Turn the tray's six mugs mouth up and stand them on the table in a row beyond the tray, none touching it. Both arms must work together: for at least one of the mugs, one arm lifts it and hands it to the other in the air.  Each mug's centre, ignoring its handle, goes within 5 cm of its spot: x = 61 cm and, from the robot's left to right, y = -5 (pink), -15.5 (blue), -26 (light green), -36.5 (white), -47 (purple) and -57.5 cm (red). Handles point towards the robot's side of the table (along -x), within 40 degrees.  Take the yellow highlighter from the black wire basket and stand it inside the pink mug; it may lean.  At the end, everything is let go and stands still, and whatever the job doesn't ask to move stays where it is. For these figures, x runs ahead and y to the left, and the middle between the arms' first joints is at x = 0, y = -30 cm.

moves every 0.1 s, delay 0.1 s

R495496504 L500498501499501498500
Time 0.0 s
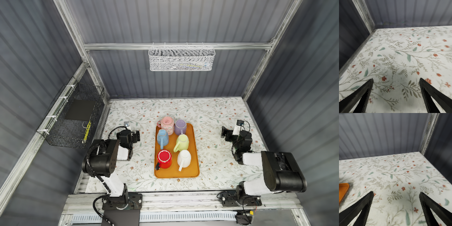C551 R601699383504533594599508493091 L435713385478546586598510519091

R491492508499499500500 L500496501498502496500
R481484516498498501500 L503492503497504492500
R474473523498498502500 L504484506497505488500
R472468525499498502500 L504481509498505487500
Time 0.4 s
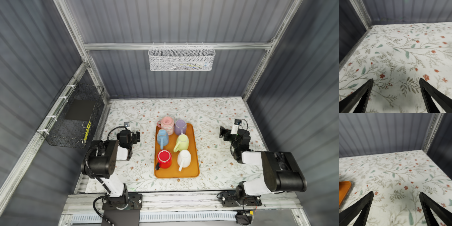C551 R597699385502537593600508495091 L436714384482551584598507516091

R471473521496499502500 L507482510497505485500
R470480517493499501500 L511486508494506484500
R467482516492498501500 L512487506493506483500
R476487511493499501500 L510488505495504486500
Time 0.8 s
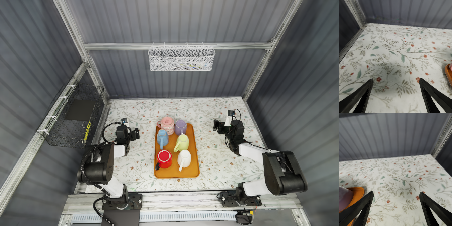C551 R586690392496539592600509501091 L438710387493556583599495512091

R475490510492499500500 L510488504495504486460
R471494509490498500500 L512487504495504485460
R463490512490496500500 L512483507495504484478
R472492509492498500500 L510481507497503487500
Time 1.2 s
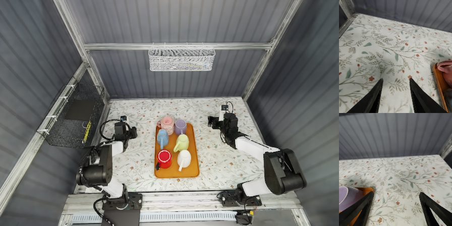C551 R576686396491545589599509505091 L441709387504561579598482509051

R472493506491498499500 L511480507497503487500
R469495504490497498500 L512481505496503485500
R460492506489496498500 L513478507495503484500
R470493505492497499500 L510480506496502487500
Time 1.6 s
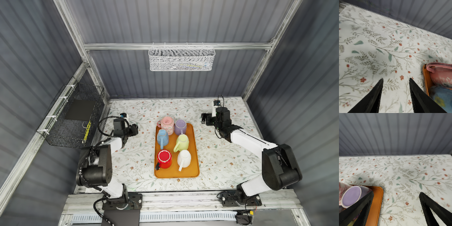C551 R565683398486552584599510510091 L444705389514564575595470507050

R470496502491497498500 L511480505496502486500
R469498499490497497500 L512482504494503485500
R459494500489495497500 L513480505493503484500
R468494500492496498500 L510482505495502487500
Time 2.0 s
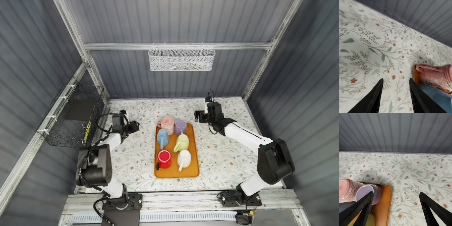C551 R553681399482559579598509516091 L448701391524565572591458507050

R470497498491497497500 L512486504493502486500
R469500496490497496500 L513490502491503485500
R459498495489495495500 L514486504490503483500
R469499495492496496500 L511487503492502486500
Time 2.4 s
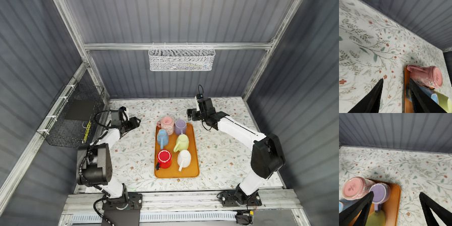C551 R541679400478566572597509521091 L451696393534565568585448508050

R472501493491497495500 L512485502491502486500
R471504492490497494500 L513485502490502484500
R463502493490495494500 L514483504489503483500
R459505489489494493500 L516479503488503481500
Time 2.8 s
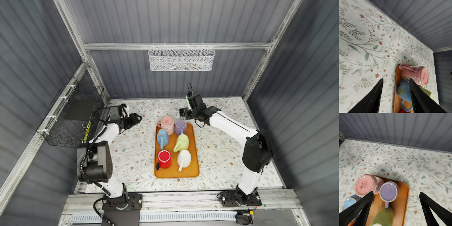C551 R527678399476572565596507528091 L455690395544564562577437511050

R461508487488494492500 L517478502486503480500
R468509488489495493500 L515480500487502482500
R469514488489495492500 L516478500485502480500
R469517487488495491500 L517476499483502479500
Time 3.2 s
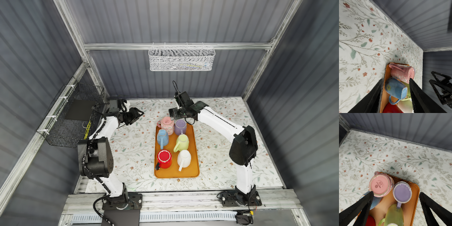C551 R515679397475578557594505534091 L459684397554563556567428516050

R475514489490496493500 L514480499486502482500
R476519488490495492500 L515477498485503480500
R478522488490495492500 L516474497482503478500
R480519493492496494500 L517467500480503476500
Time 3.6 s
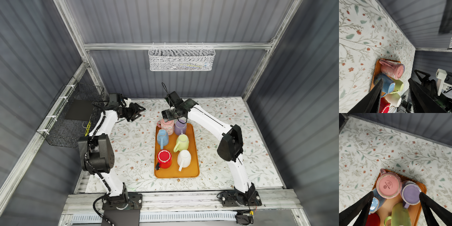C551 R506682396477583550592503538091 L463677399564559549556420524050

R485521491492496494500 L517463500479503475500
R495516490493497495500 L517462496477503474500
R499507492496498497500 L516462494476503473500
R501503493497499498500 L513465492475503474500
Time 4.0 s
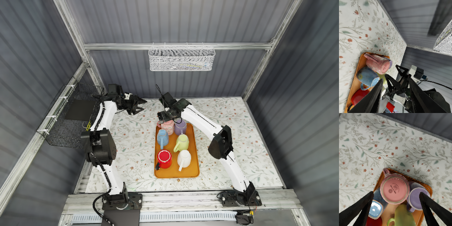C551 R501687396479587545591501541091 L468665403576551539539415534050

R500501494 L510468491476502476500
R499501494 L508473491479502479500
R499500495 L506477490481502482500
R498500496 L505480491483502484500
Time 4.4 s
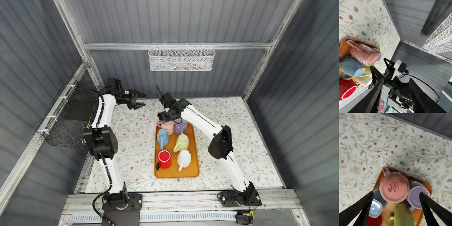C551 R501688395480588544591501541091 L470655403585542531525415547050

R498500497 L503483492485502486500
R498503498 L502486492487502487500
R499504499 L502487492488501488500
R500503500 L501489493490501489500
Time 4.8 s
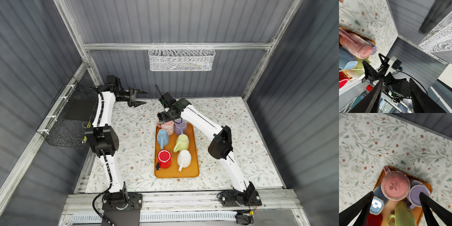C551 R501687394480588543591501542091 L471650403589537527518418555050

L501488494490501490500
L500487496491501490500
L500489496492501491500
L500494495493501492500
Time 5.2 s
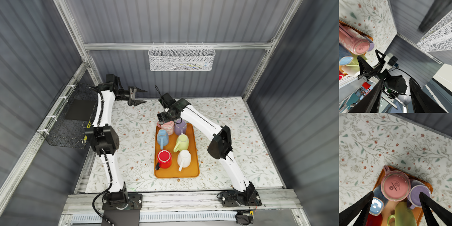C551 R501688394480588543591501542091 L472648402591534525514420558050

L500496495494501493500
L499497496494501494500
L499497496495501494500
L499497497495501494500
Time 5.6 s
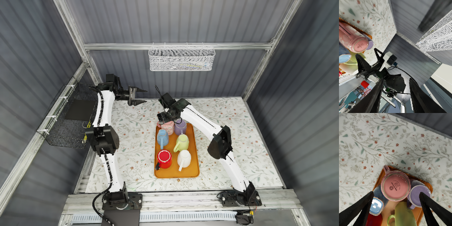C551 R501688394480588543591501542091 L472647402591533524512421560050

L499498497496501495500
L500499498497501497500
L501499499
L501498499
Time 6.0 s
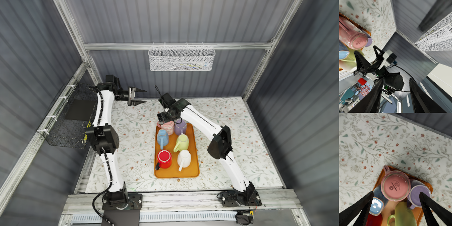C551 R501688394480588543591501542091 L472647401593530522509423563050

hold
hold
R500498501
hold
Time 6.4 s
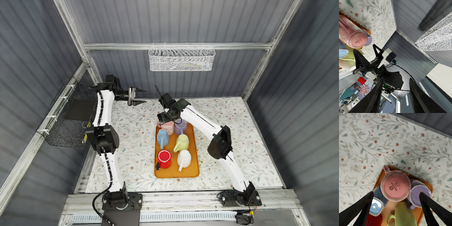C551 R501688394480588543591501542091 L472646401593529522509424564050

R499501501
R499504502
R498512503
R497519504
R497521505
R496518507
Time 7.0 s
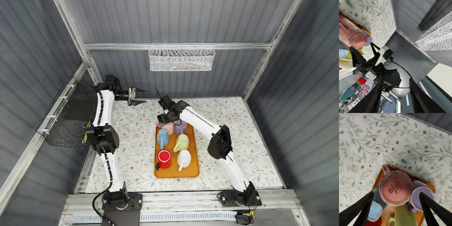C551 R501693394481589542591500542091 L472646401593529522509423563050

R496516507
R496514507
R497511506
R498510505
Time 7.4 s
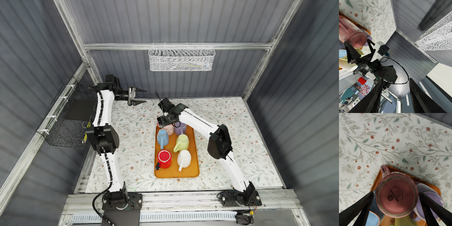C551 R500698395480589542591500542091 L472646401593529522509423563050

R498510505
R500512504
R500511504
R500512503
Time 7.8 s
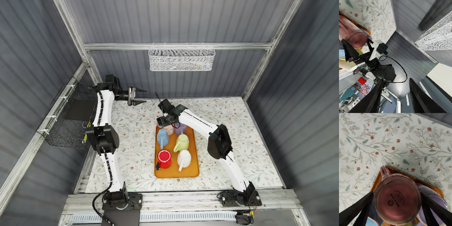C551 R499701395480588543591501542091 L472646401593529522509423563050

R499512503
R500511503
R500509503
R500508502
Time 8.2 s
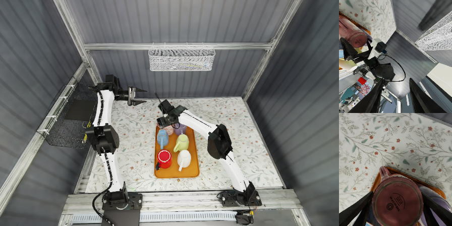C551 R499702396479588544591501542091 L472646401593529522509423563050

R500508501
R500508502
R500508502
R500507501
R499507500
R499506500
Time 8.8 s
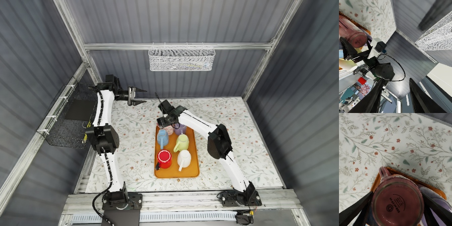C551 R499702396479588544591501542091 L472646401593529522509423563050

R500504500
hold
hold
hold
